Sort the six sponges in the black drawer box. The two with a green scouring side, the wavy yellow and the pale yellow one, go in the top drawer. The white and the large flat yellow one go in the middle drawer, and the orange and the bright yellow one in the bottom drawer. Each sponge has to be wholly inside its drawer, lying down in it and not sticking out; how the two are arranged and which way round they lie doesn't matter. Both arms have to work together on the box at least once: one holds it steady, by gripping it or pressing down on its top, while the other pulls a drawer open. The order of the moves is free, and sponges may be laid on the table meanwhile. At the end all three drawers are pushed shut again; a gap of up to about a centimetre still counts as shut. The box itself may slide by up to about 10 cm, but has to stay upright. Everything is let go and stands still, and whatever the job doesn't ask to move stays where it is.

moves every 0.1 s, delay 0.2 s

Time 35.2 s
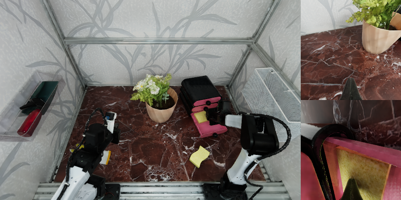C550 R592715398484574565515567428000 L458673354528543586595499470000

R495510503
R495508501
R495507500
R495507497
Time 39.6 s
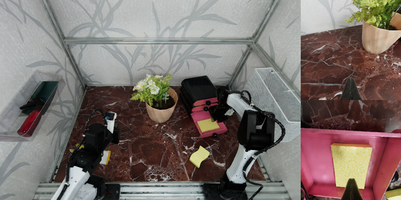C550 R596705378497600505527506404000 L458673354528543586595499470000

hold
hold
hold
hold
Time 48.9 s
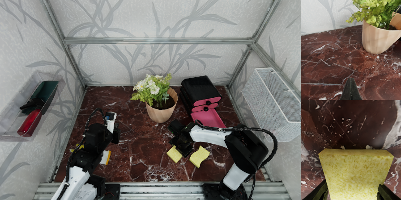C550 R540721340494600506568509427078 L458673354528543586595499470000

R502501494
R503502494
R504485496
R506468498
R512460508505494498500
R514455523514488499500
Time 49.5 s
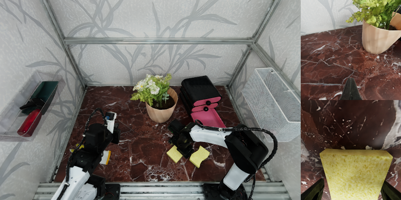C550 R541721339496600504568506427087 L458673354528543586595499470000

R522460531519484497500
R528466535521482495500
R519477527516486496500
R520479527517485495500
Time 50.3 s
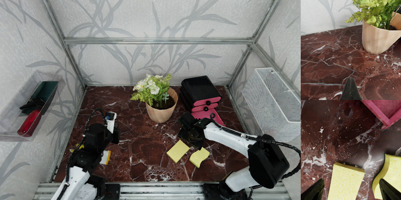C550 R555706348503597524583511446087 L458673354528543586595499470000

R513477530518486498500
R515474533520485498500
R516473537522483497500
R523473541524481496500
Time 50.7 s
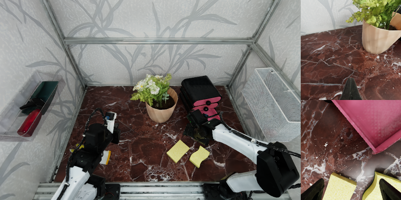C550 R562702354503593536590513458087 L458673354528543586595499470000

R524471544527479496500
R521472546528477496500
R518473547528475496500
R516473549530474496500
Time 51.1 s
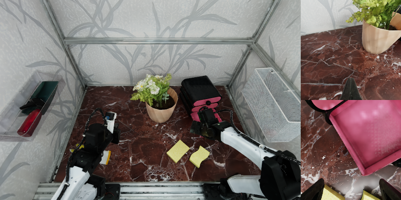C550 R572700361503587550595513472087 L458673354528543586595499470000

R516472550531474496500
R514473548531474496500
R510472546530476496500
R506474541527478496500
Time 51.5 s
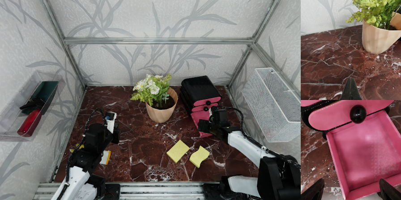C550 R583700370498577563599511491087 L458673354528543586595499470000

R499473532523482497500
R498473529521485498500
R499474526520487498500
R502478524518488499500
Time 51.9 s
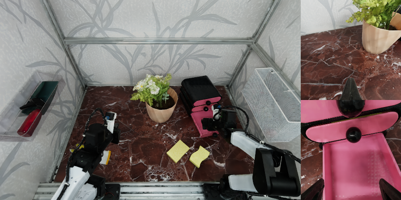C550 R587700377490568573600507507087 L458673354528543586595499470000

R502479521516490499500
R501478520516490499500
R500478519516490499500
R501478519515491499500
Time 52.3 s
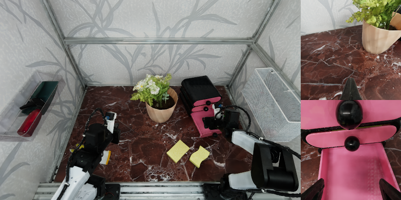C550 R590699381486563576599505514087 L458673354528543586595499470000

R501479518515491499500
R498478516513493499500
R497478514513494500500
R496477512512495500500
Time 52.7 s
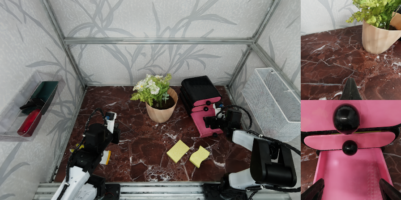C550 R591700383483560578598503519087 L458673354528543586595499470000

R497478512511495500500
R497480511510496500500
R498480510510496500500
R498482510509497500500
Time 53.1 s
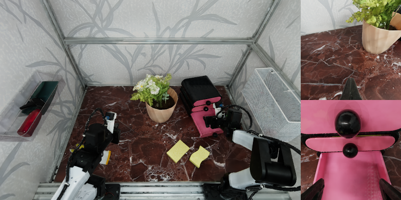C550 R591699384482558580598502521087 L458673354528543586595499470000

R499485508507498500500
R499489506505499500500
R500493503
R501495502
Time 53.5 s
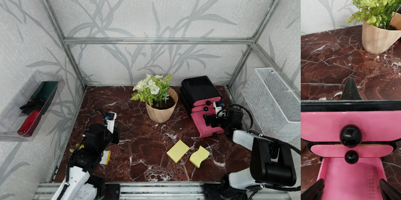C550 R590695386479553582597501524087 L458673354528543586595499470000

R501497501
R501498501
R501498501
R501498501
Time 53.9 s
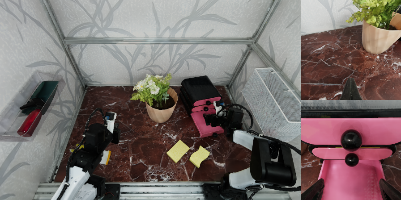C550 R590694386479551583597501524087 L458673354528543586595499470000

R501498501
hold
R501498501
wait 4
R498505509499501500460
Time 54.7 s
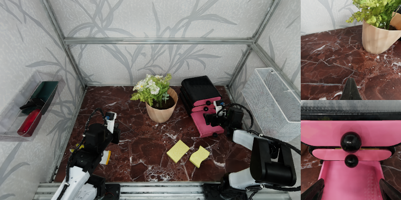C550 R590694387479551584597501524087 L458673354528543586595499470000

R496509516499501500460
R494513521499501500478
R493516520
R493512517
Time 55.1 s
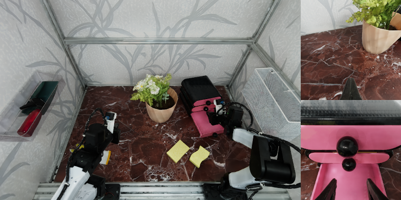C550 R591694389480551584597500523048 L458673354528543586595499470000

R494507515
R495504512
R495506510
R495508510
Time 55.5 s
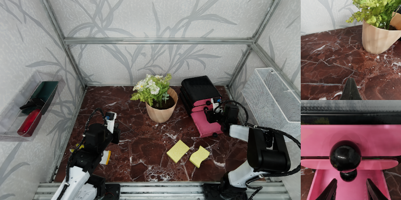C550 R590697394481552583597500523047 L458673354528543586595499470000

R495508510
R494508511
R494507509
R495507506
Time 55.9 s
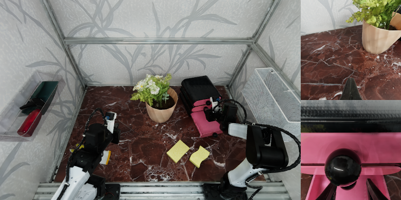C550 R589697397481551584597500523047 L458673354528543586595499470000

R495507503
R496507502
R496507502
R496507501
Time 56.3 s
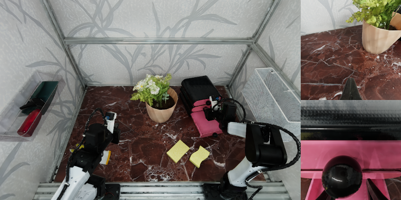C550 R589698398481551584597500522047 L458673354528543586595499470000

R496506501
R498503500
hold
hold
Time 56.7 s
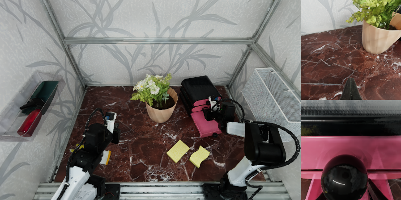C550 R588699399480552583597500523047 L458673354528543586595499470000

hold
R500502499
R500502499
R500502499
R500502499
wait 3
R500501499500500500478
R500501499500500500478
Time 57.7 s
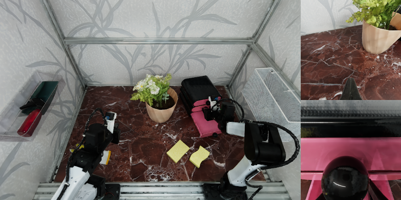C550 R588699399480551584597500523047 L458673354528543586595499470000

R500501499500500500488
R501501499500500500495
R501501499500500500495
R501501499500500500495
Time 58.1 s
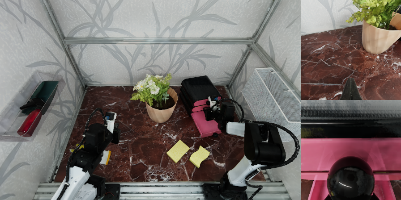C550 R588699399480551584597501523030 L458673354528543586595499470000

R504502485497500499505
R507502470495500498500
R506502471495500498500
R508503463492500498500
R509503460491499498500
R510503453490499497500
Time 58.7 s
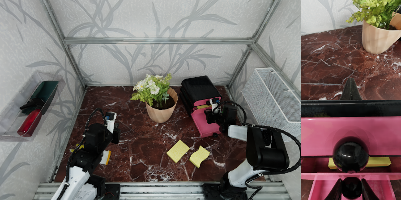C550 R589699393480552583597501522030 L458673354528543586595499470000

R511503450489499497500
R510503451489499497500
R510503453489498497500
R507502465492498497500
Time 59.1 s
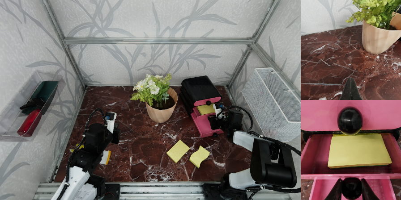C550 R592699381482559579598502522030 L458673354528543586595499470000

R505502470493498497500
R504502473494498497500
R504502472494498498500
R504502474494498498500
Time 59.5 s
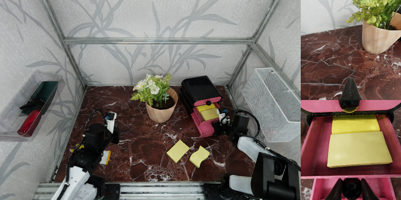C550 R594699371483564575598502521030 L458673354528543586595499470000

R502502478495498498500
R502502481496498498500
R501502483496498498500
R501502483497498498500
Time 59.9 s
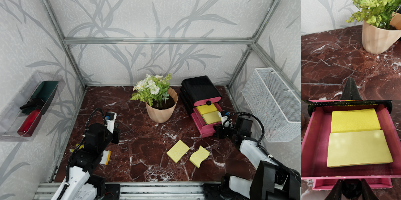C550 R596699366483567572598502521030 L458673354528543586595499470000

R501502483496498498500
R501502483497498498500
R500502486497498499500
R499502489497498499500
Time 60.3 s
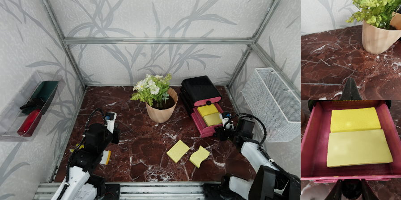C550 R596699363484568571598502521030 L458673354528543586595499470000

R499502491498498499500
R499502492498498499500
R499502492498498499500
R499502492498498499500
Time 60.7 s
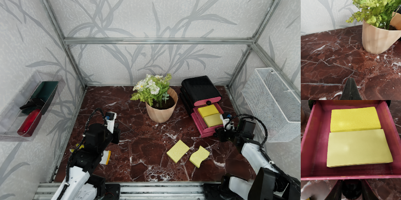C550 R597699362484569571598502521030 L458673354528543586595499470000

R498502493498498499500
R498501495
R498501497
R498502498
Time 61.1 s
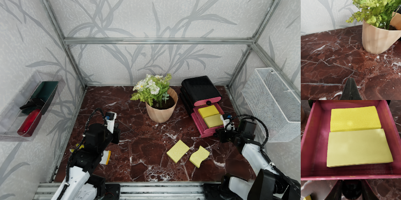C550 R597699360484570570598501521030 L458673354528543586595499470000

R498501499
R498501499
R498501499
R498501499
R499501499
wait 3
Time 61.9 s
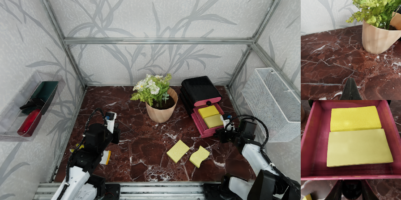C550 R597699360484570570598501521030 L458673354528543586595499470000

hold
hold
R501492493496506502540
R503482487492513504540
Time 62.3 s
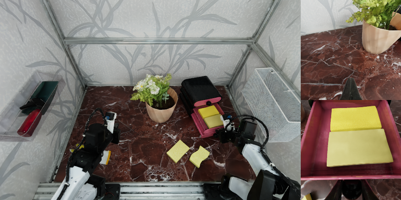C550 R597699360484570570598501522030 L458673354528543586595499470000

R504473492491521507528
R507465502493526508506
R507470507492530510500
R507476508490533511500
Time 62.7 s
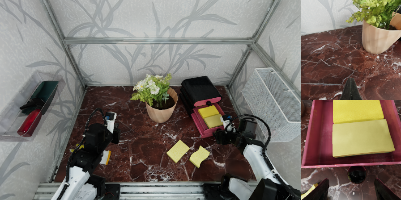C550 R596696355486576563598503517073 L458673354528543586595499470000

R507479510490534511500
R508480512490535511500
R509481514491535510500
R508483516492536510500
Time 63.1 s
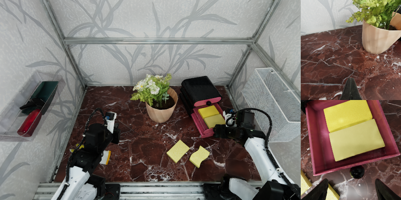C550 R595690356494583555599510496074 L458673354528543586595499470000

R507486518492536509500
R507489518493536509500
R507492519493535509500
R506494519494535508500
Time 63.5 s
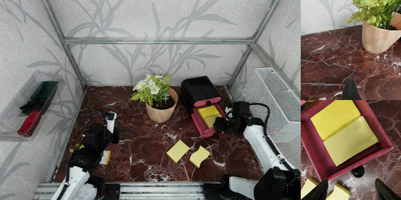C550 R595687359500590543595514471074 L458673354528543586595499470000

R505496521494535508500
R505497522494535508500
R505498523493535507500
R505499523493535507500
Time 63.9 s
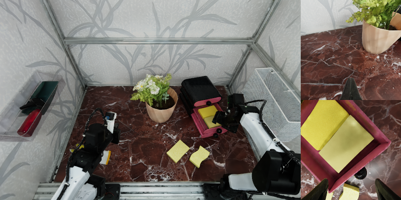C550 R596688362502595531584515448074 L458673354528543586595499470000

R504500523493534506500
R503501522493534506500
R503501521493533505500
R502501519494530505500
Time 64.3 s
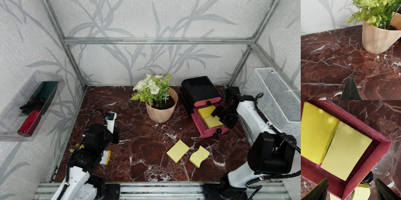C550 R597689368502598518568512428074 L458673354528543586595499470000

R502501516495528504500
R501501511498522503500
R502501512498521503500
R502501513497521503500
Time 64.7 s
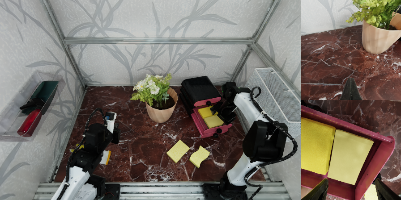C550 R597690372501600509553507415074 L458673354528543586595499470000

R502502518497522503500
R501503516497521502500
R502503511498518501500
R503501509500515500500
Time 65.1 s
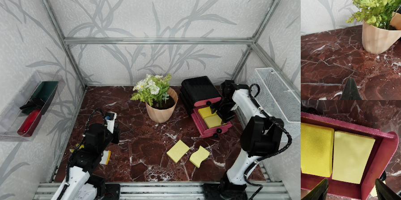C550 R596690374498600504543504410074 L458673354528543586595499470000

R503500508501513500500
R504500509502511500500
R504500510503511499500
R504500511503510499500
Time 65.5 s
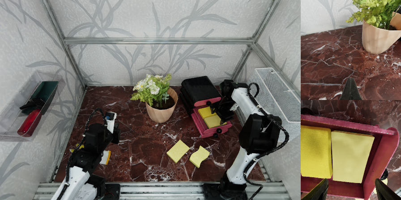C550 R596691374497600501539502408074 L458673354528543586595499470000

R504500510503510499500
R504501509502508499500
R503501506502506499500
R502500503501503499500
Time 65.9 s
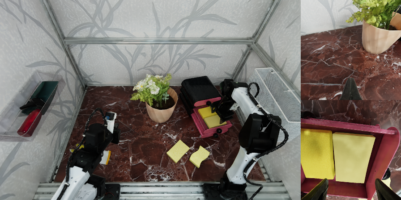C550 R596690375497600502534503406074 L458673354528543586595499470000

R502500501
hold
hold
hold
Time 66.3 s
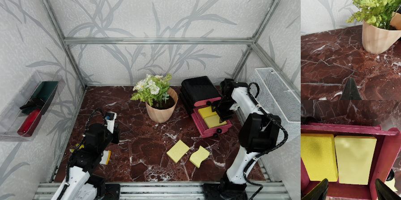C550 R596691376497600503530504405074 L458673354528543586595499470000

hold
hold
hold
R501505499499500500500
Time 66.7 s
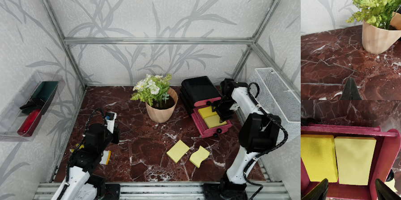C550 R597691376498600503529504405074 L458673354528543586595499470000

R503511498498501499500
R504516498497501499500
R505521496496502499500
R503524495496501500500
R501522496497501500500
R500518497
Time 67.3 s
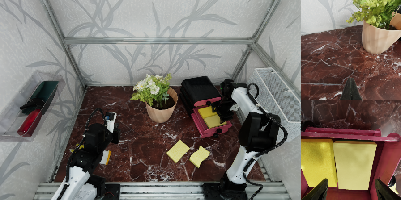C550 R598694376499600502529503404074 L458673354528543586595499470000

R500513498
R499513498
R499513498
R499515496
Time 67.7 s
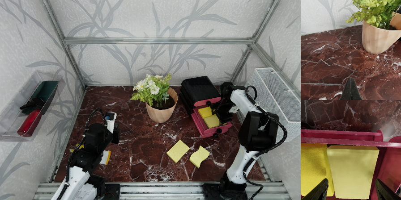C550 R598697376499600502528502404074 L458673354528543586595499470000

R499517496
R499514496
R499510497
R499507496
